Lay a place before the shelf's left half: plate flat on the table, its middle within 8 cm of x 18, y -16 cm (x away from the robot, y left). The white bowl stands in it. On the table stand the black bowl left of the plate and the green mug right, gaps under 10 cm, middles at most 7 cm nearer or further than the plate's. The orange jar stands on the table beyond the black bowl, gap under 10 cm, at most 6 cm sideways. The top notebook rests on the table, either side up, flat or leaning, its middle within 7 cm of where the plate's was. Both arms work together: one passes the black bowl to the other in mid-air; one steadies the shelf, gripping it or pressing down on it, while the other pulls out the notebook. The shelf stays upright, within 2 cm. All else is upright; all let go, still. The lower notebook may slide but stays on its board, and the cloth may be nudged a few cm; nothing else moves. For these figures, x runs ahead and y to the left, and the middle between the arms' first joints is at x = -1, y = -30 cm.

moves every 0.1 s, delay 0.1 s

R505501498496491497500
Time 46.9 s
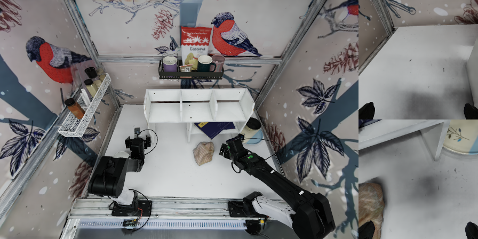C551 R578697353514576564595508469100 L433702380473535590596515523099

R510502497492482494500
R523499496489474490488
R530495496489468488488
R535489499491465487485
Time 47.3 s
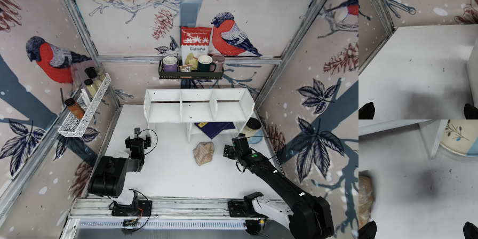C551 R587699352511582557598499482089 L433702380473535590596515523099

R536485502494463487491
R537484505496462486486
R538487506497462485490
R538491509497460485485
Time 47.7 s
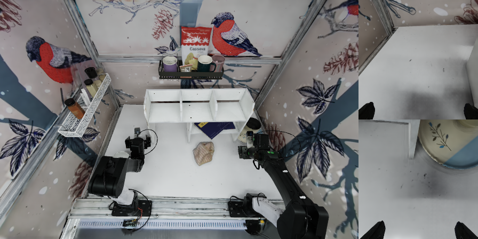C551 R604696352508584553599486507072 L433702380473535590596515523099

R538492511497459484490
R539493516497457484484
R539494521497455484489
R540498527495453485484
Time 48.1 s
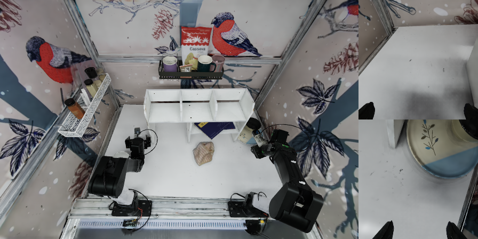C551 R621696356503587549588474540052 L433702380473535590596515523099

R539501531494452486489
R533504540493453489493
R527505545491454491500
R511507551490454494500
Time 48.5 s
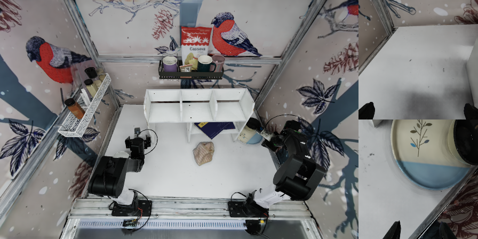C551 R638697373496591541556468576041 L433702380473535590596515523099

R498509551489454496500
R485508551493462497500
R478507551496469498500
R480505528497481500500
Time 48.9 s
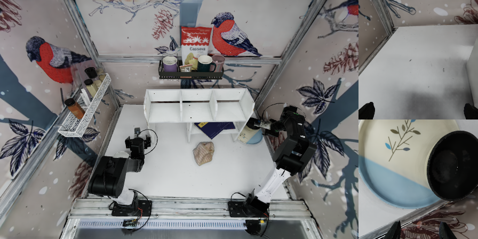C551 R640699392490593536526468591041 L433702380473535590596515523099

R486504508497489502500
R490504493496495503500
R492503493496497503500
R493503494497498503500
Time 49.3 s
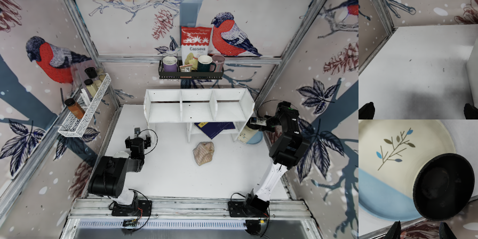C551 R637699395488593534519468593041 L433702380473535590596515523099

R494503495497498503500
R495502496498498503500
R496501498499499503500
R498501500
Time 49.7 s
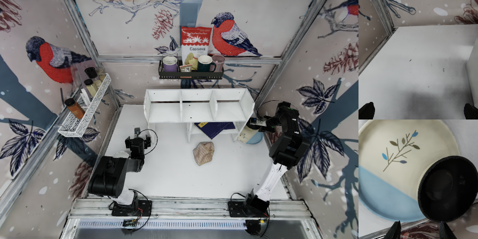C551 R636699394486594532518471594041 L433702380473535590596515523099

R499501501
R500502502
R500502501
hold
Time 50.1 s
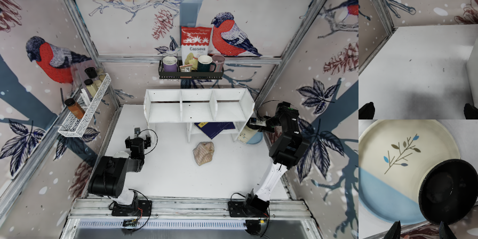C551 R636700394484594532518471594041 L433702380473535590596515523099

hold
hold
R499509509502501499500
R497517517503501498500
R494529520
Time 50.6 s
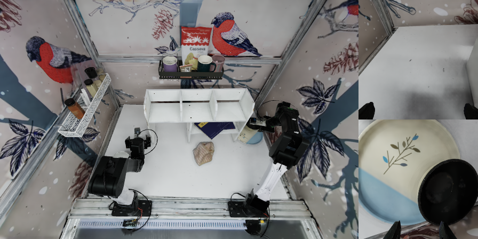C551 R636701397486593534517468593041 L433702380473535590596515523099

R489538519
R488537511498501500500
R490530505497501501500
R496517502498502500495
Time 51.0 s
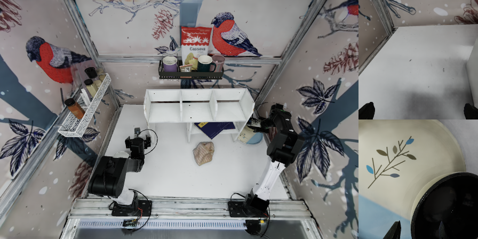C551 R633711400484593533517470594040 L433702380473535590596515523099

R498509501499502499495
R498507500498502499491
R498507498498501499491
R497506498498501500491
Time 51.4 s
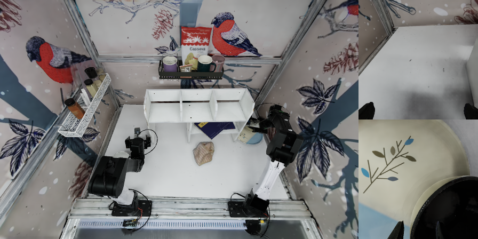C551 R633711400484593533517469594030 L433702380473535590596515523099

R497506498498501500491
R498506498498501499491
R499505498498501499491
R500503499499501499491
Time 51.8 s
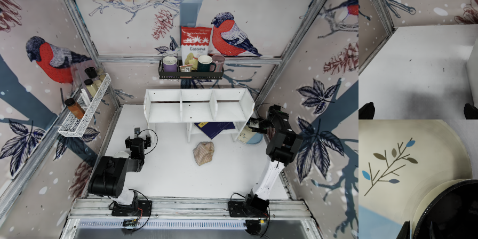C551 R632712400484593532517471594017 L433702380473535590596515523099

R501501500500501500492
R501501499500501500494
R501500500500500500495
R501500500500500500495
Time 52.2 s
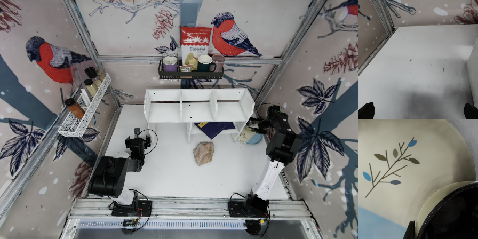C551 R632713400485594532518471594010 L433702380473535590596515523099

R501499500500500500495
R501499500500500500506
hold
hold
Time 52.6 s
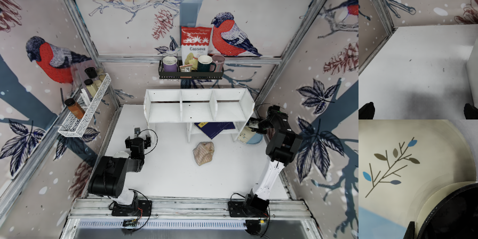C551 R632713400485594531518471594009 L433702380473535590596515523099

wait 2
R497486493499500501500
R493472486497500501500
R497461479499499501500
R502452474502499500500
R511446460506499498500
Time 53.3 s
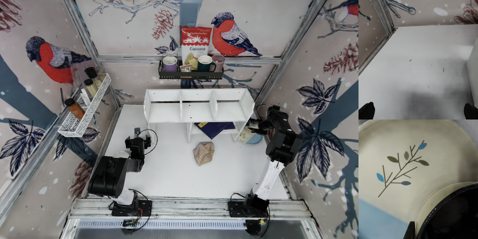C551 R630712395482595525519478596009 L433702380473535590596515523099

R518444445509499497500
R512448432509499497500
R502454429509499498500
R477462434508496499500 L500496494495500500500
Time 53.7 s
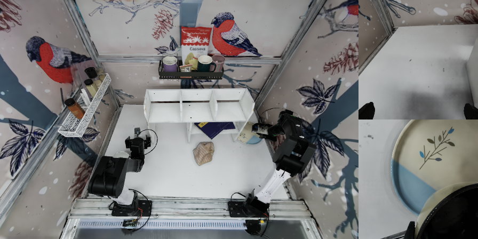C551 R636701372485595526523477595009 L433702380473535590596515523099

R459466441507493499500 L500492488491500501500
R443470450507489499500 L502481484490502500500
R436472455507487500500 L504473484491503499500
R428477461506484500500 L509483475486506497489
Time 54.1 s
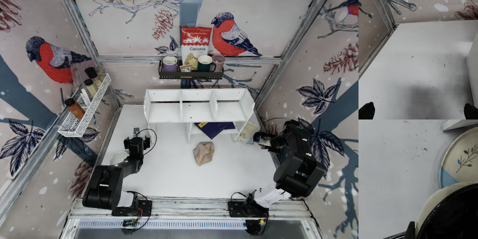C551 R621695353485595526517476596009 L433696376473540588596517522099

R426482463505482501500 L514498465480509496489
R424486468504480501500 L521508455475511494483
R424488471503480502500 L528510451472512491488
R424489476503480502500 L540504450470513488479
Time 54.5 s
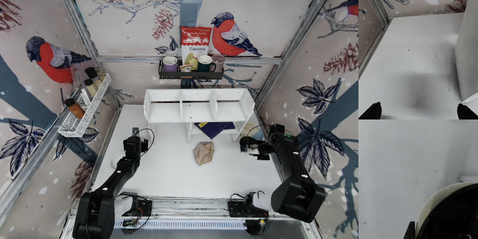C551 R596691342478595523493475597009 L438692365484554582598515509078

R425490479504480501500 L547499450469514486485
R425490482504479501500 L557495449465514486476
R426490485505479502500 L561494447462514486483
R425491490505480503500 L565491450460514486485
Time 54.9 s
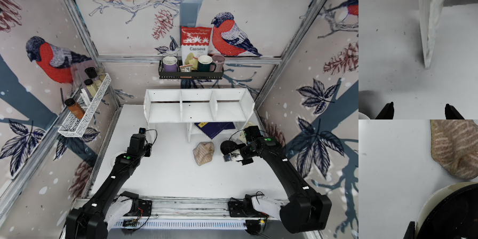C551 R570690335472595515464475590009 L457687354506575566599502488047

R424492495506480503500 L563490451459513487493
R420494500506481504500 L562489451457513487500
R418492505507482505500 L562486449456514486500
R416491507508483506500 L553486465466511489500
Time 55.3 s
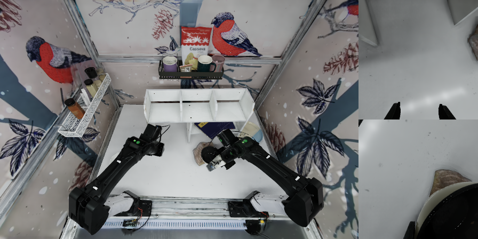C551 R542693330471596504438478576009 L481681344528592527594480471041

R415492506508483507500 L544486480476509492500
R420493504507484507500 L525490488486505495500
R426494502505485506500 L511493491491502497500
R451490504505491506500 L501496490494500499500
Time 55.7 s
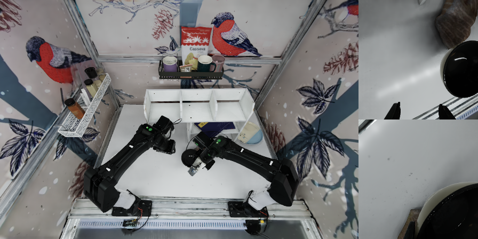C551 R521697329470596499426478563009 L490679341534593512590471468041

R472486506505496506500 L500496493496499500500
R490483506505499506500 L500496495
R493482506504500506500 L501495497
R493483506504500506500 L501496497
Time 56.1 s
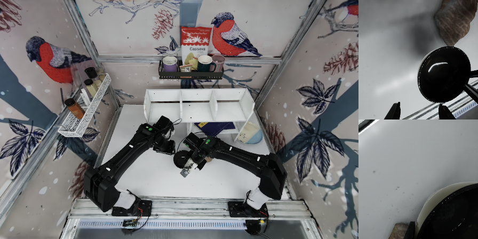C551 R516697329470595499424477561009 L490678340534593510591470470041

R493483505504500506500 L501499498
R494484505504500506500 L500501498
R495487504503500505500
R496489503503500504500
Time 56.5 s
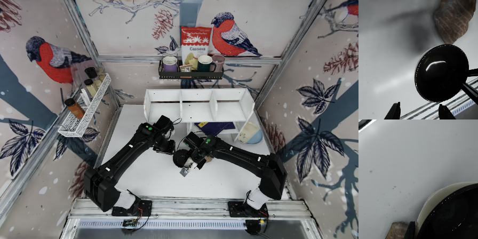C551 R515695330468595500424474560009 L490678340534594509591470471041

R497491501502500503500
R498496500
hold
hold
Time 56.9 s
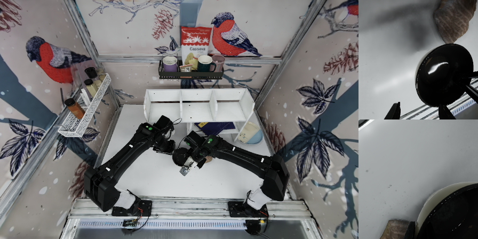C551 R514693330465594502425471560009 L490678340534594509591470471041

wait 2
L507510506502500498500
L514520511504499497500
L518531511503499497500
L518538510
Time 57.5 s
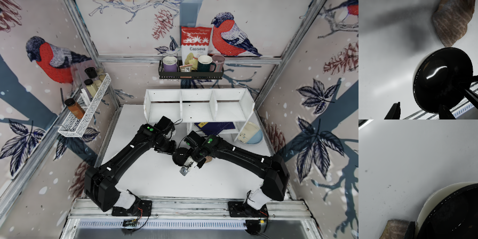C551 R514693330465594502425471560009 L493682340535593510590469470041

L512533506501499500500
L506527501500499501500
L502516501500499501495
L500510502501499501495
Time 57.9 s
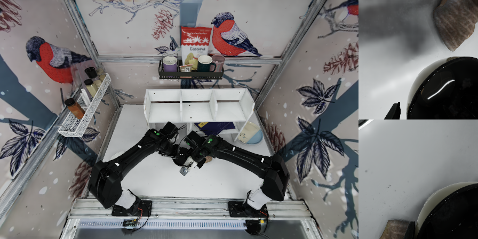C551 R514693330465594502425471560009 L496691340535593508590469470038

L499507503501499501491
L498506502501499501491
L497506501501499502491
L498506500500500501491
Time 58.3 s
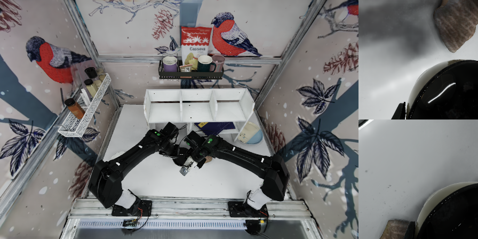C551 R514693330465594502426471560009 L496691341535593509590469470026

L498505500500500501491
L499503500500500500491
L500501500500500500491
L501500500500500499493
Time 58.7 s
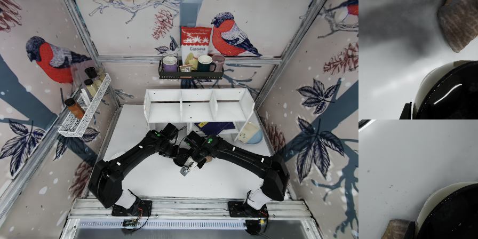C551 R515693330466594502425472560009 L495693341533594509591471471013

R498500502 L502499500500500499494
R498500502 L502499500500501499495
R498500502 L502499500500502499495
R498500501 L502498499500502499495
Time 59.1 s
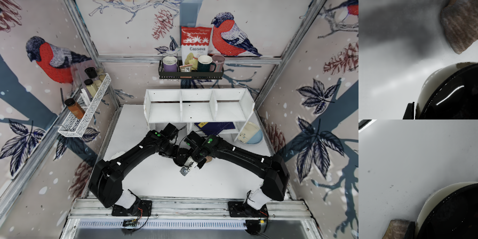C551 R515693330466594502426472561009 L495693341532594510592471473011

R498500501 L502498499500503499506
L502497498500503499500
L502497497500503498500
L502497497500503498500
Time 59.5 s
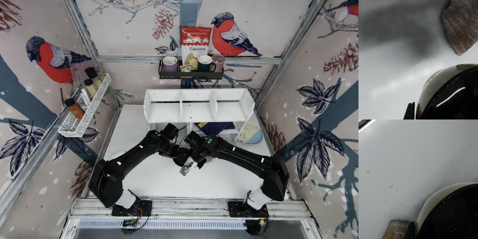C551 R514693330466594502426472561009 L495693342532594510592472473010

L502498497
L502498497
L502498496
L502498496
